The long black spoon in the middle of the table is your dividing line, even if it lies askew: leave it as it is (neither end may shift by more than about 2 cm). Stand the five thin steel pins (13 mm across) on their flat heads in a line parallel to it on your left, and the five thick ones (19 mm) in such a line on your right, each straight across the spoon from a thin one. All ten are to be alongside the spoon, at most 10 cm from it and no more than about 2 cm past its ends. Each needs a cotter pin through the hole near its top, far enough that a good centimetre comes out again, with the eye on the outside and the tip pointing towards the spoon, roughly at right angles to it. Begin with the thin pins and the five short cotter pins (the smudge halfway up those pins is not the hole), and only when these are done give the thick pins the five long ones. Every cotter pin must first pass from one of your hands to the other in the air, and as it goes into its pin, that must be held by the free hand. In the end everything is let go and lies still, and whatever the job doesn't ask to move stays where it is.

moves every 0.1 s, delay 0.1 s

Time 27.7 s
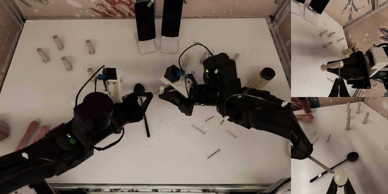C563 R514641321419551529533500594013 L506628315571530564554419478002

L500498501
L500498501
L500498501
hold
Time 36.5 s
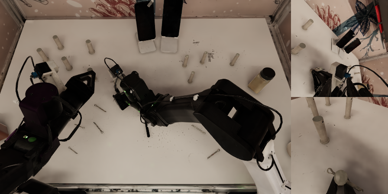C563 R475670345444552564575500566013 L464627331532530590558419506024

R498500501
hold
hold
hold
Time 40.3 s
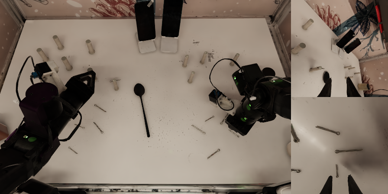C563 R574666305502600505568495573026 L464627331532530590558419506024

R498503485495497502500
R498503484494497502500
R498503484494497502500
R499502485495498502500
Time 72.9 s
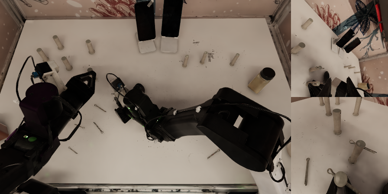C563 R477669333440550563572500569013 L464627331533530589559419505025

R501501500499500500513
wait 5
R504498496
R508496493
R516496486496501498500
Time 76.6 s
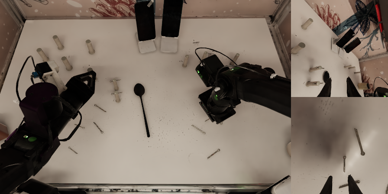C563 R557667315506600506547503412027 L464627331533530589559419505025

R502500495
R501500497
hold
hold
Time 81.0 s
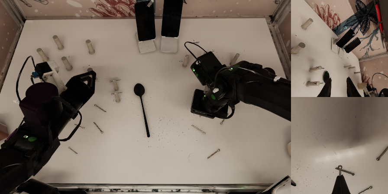C563 R547661314493599509598508481002 L464627331533530589559419505025

R459466516519433511499
R458466516521434511499
R458466515522434511499
R457464516525435511499
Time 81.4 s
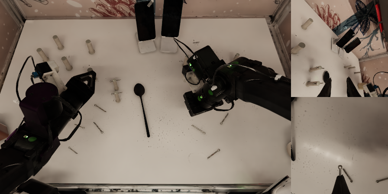C563 R538656316481597511589513543002 L464627331533530589559419505025

R456465516526435511499
R457466515528436511499
R456467514529436511499
R456469514530437510499 L511501494500504500500
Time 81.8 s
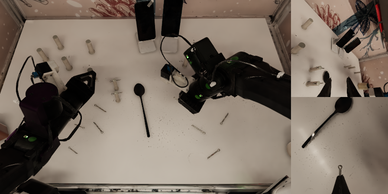C563 R529650319467593515548503588002 L464627331533530589559419505025

R456470513531438510499 L522503487500508500500
R455469511533439510499 L546506474500517500500
R455467510535440511499 L565509463500524500500
R457467507534445511499 L571509460501526499500
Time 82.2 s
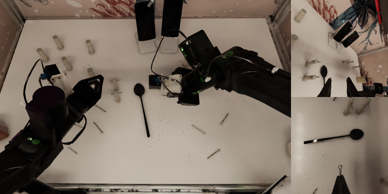C563 R520645323454588514493480598002 L473629326543531585559419500025

R458468505532449511499 L567507463501524499500
R463471499523463510499 L551506477501517499500
R467473494516475509499 L539503489502511498500
R476477495509485509499 L527499503503505497500
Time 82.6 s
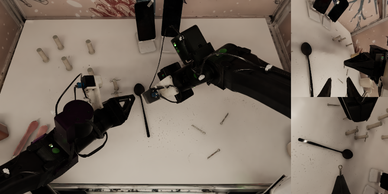C563 R511641323445582513455457578002 L493634314563534570558420486025

R482480498506491508499 L522495510503503497500
R488480502504495508499 L521490514504502496500
R489481503503497508499 L521486515505501495500
R489481503503497507499 L516485511505501495500
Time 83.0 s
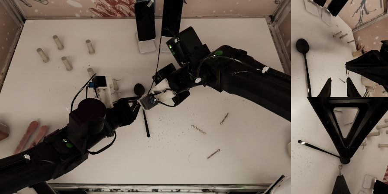C563 R508640322443581512449454573002 L499638317564535568559421485025

R490481503502497507499 L511486506504501496500
R491483502502497507499 L508485502504501496500
R494487501502498505499 L508486502503501497500
R496492500501499504499 L507489501502501498500
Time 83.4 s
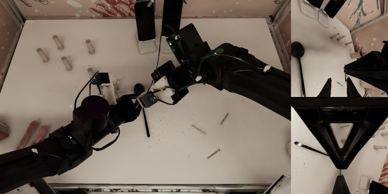C563 R506637322440579512450451571002 L500637318565533569558420484025

R499494501 L507490501502501498500
R500496501 L505493500
R501497501 L502497500
R502497501 L501498500
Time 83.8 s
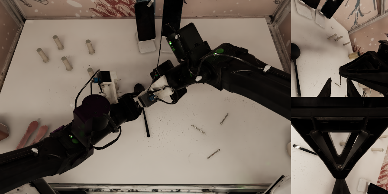C563 R505636322437577511450449570002 L502635319566531569556419482025

R502498501 L501498500
R502499501
hold
R501502500
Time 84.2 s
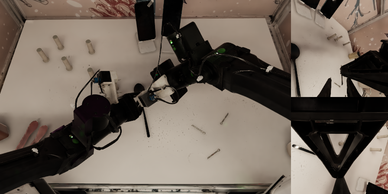C563 R505635322437577512450448570002 L502635319566531569556419482025

R501502500
R501502500
R501502501
R502502501
R502502501
R501502500
hold
L500497501500500500475
L500495501500500500475
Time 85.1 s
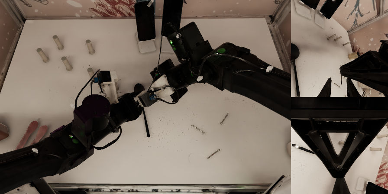C563 R505635323437577513450448570002 L502635319566530569556419482017

L500495501500500500491
R500502499 L498498500
R500502499 L498498500
R500502499 L498498500
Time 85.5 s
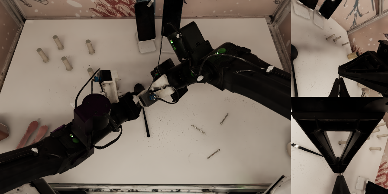C563 R505635323437577513451448570002 L502634319566530569556419481002

L498498500
L498498500
L498499500
R501502499
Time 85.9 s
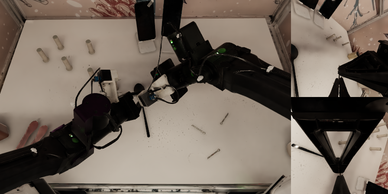C563 R505635323437577513451448570002 L502634319566530569556419482002

R501502500
R501502500
R501502500
R501502500
R501502500
R501502500499500499534
R501502499499500499534
R500501499499499499523
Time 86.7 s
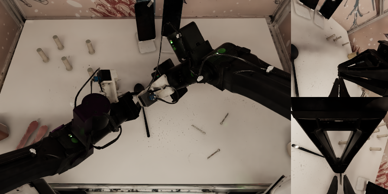C563 R505635323437577513451448570023 L502633319566530569556419482002

hold
L501502500
L501502500
R499499502 L501502500
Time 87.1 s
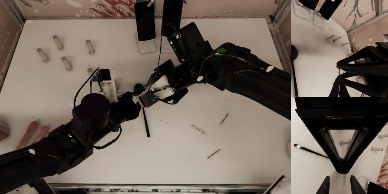C563 R505636322438578512450449570035 L502633319566530569556419482002

R498499502 L500502500
R508498508 L500502500
R519498514
R534504524498517500500 L501502500
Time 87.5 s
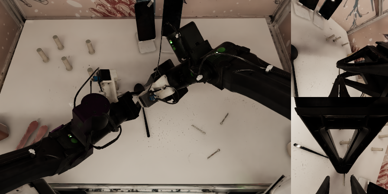C563 R506636323438578512449449570035 L502633319566530569556419482002

R543509531494533500500 L501502500
R540516528492548502500
R535514527493558504500
R530509530497565508500
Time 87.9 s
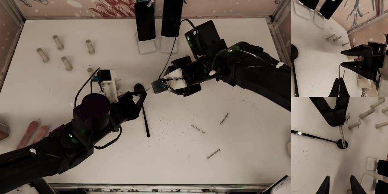C563 R519642331447581524472457586035 L502633319566530569556419482002

R528506534500570511500
R528506536503572515500
R530506537506574518500
R532505537510574522500
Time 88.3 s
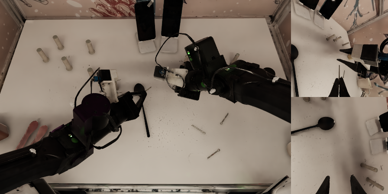C563 R528649337468582548529461587035 L502633319566530569556419482002

R533506537513574524500
R533510535517573526500
R535513533519572527500
R536512531524570529500
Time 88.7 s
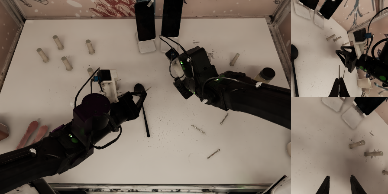C563 R537654346496574567582465545035 L502633319566530569556419482002

R537510530529570530500
R536509530531563528500
R532508530533557526500
R524503528528540519500
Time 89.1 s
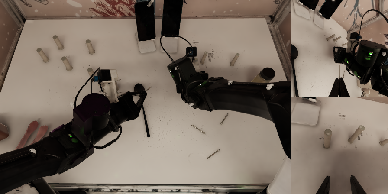C563 R547664352527564572596480482035 L502633319566530569556419482002

R519501525522527513500
R513495517516516508500
R510491513513510505500
R506489508510507503500
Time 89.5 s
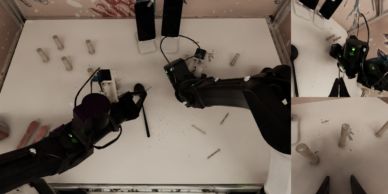C563 R550668358538557573591494458035 L502633319566530569556419482002

R504490506508505502500
R505492504507505501500
R505492504506505501500
R505494503505504500500
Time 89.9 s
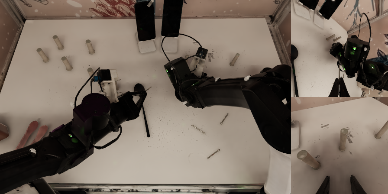C563 R551667359538554575590498456035 L502633319566530569556419482002

R504496501503503500500
R502498501
R502500500
hold
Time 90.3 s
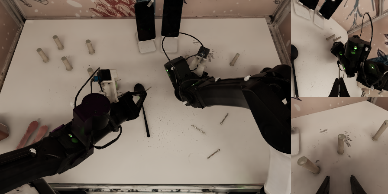C563 R551665360540551576588500453035 L502633319566530569556419482002

hold
hold
R499502499
R499502499
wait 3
R500503511500497500500 L505497493500503500499
R501505523500494500500 L509495486500506500499
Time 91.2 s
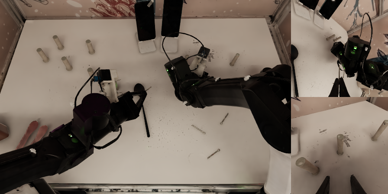C563 R552666360541551576588500452035 L502633319566530569556419482002

R508509531500495500500 L517491474500511500499
R512510534500497500500 L522487465500514500499
R511506530 L520488467500513500499
R507503526501497501500 L515492474499511501499
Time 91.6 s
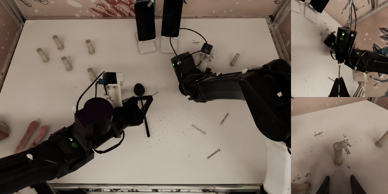C563 R557670367542551575588498452035 L507630312573528563553418476002

R502499520501497502500 L506500485499507503499
R500497518501497502500 L502503491499504503499
R498498514501497502500 L500503493499503503499
R498499511501497501500 L500502494
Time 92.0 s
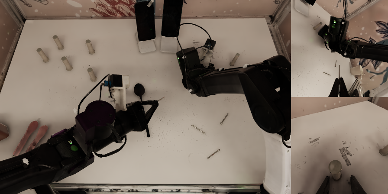C563 R561671372543551575587499451035 L510628308576529558551418473002

R497500508 L500501495
R496499506500497501500 L500500495
R495497506500497502500 L500499496
R495497506500497502500 L501499497
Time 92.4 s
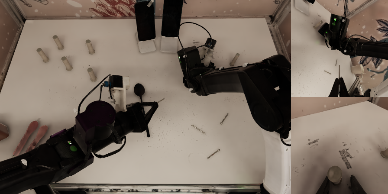C563 R561671374543551575587499451035 L510629307576530557552419473002

R495497505500497502500
R496498504
R497499503
R497498502
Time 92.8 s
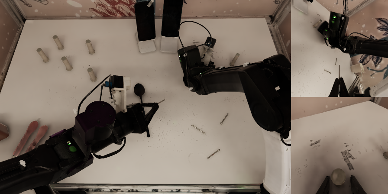C563 R561671374541551575588500452035 L510629307577530556552419472002

R498498502
R499498501
R499498501
hold
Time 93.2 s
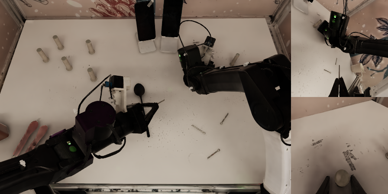C563 R560671375540552576588500453035 L510629307577531556552419472002

hold
R500499500501501500465
R500499500501501500465
R500499500501501500486
R501500499500501499488
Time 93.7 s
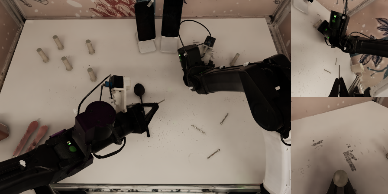C563 R560671375540552576588501453013 L510629307577531556552419472002

R501500499500501499488
R501500499500501499488
hold
R502500500
R502487500
R502475499
R494459486497489500490
R487442473495477501490
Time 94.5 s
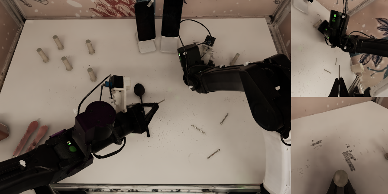C563 R560670375541553575588498453013 L510629307577531556552419472002

R475442456494459502490
R464455446492446501490
R455476438491435500490
R450488436492429499490
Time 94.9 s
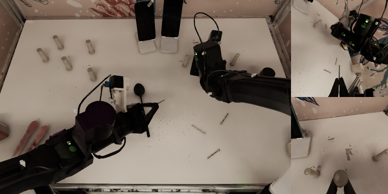C563 R556653361513558580599498485013 L510629307577531556552419472002

R447487434496426500490 L500500499
R444482430500423502490 L501500499
R443480425504421505490 L501500498
R445482420505419507490 L501500498
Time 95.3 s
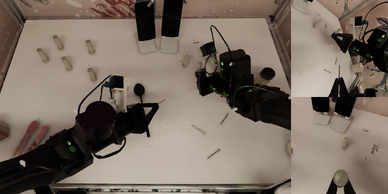C563 R545649344464563569588498547013 L510629306577531556552419472002

R449486420505426509490 L501500498
R452487421505433510490
R456484432504450511490
R459482444504464511490 L499500500
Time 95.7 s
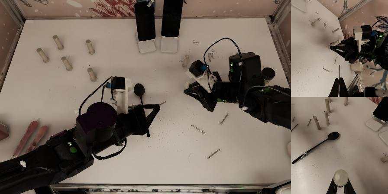C563 R534647327428560535543499590013 L511629305578531555552419472002

R463484455503476509490
R468485463502485508490 L500500500
R480488473500491507490
R489491481500494506490
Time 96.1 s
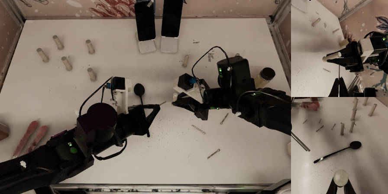C563 R523645316420556520523498597013 L511629305577531556552419472002

R495492488499496505490
R496493489499496505490
R496493489499496505490
R496493488499496505490
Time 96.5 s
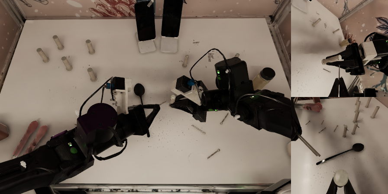C563 R522645315419555520522498598013 L511629305577531556552419472002

R497493489499496505490
R497494491499497504490
R497496495499497503490
R498499497
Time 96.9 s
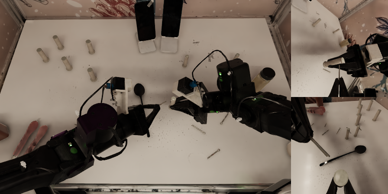C563 R522643313417552518520499598013 L511629305577530556552419472002

hold
hold
hold
R500502501
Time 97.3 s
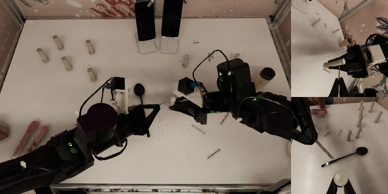C563 R521642312415551516518500598013 L511629305577530556552419472002

R500502501
R500502501
R500502501
hold
R500502501
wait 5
L503502499
R500500500 L506503499
R500501500 L509504499
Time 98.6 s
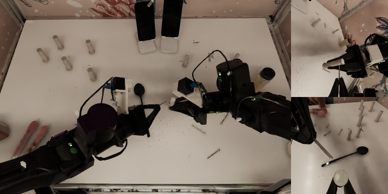C563 R521643312416551516518500598013 L512628305577530556552419472002

L507504501
L505501503
L503497504
L503496504
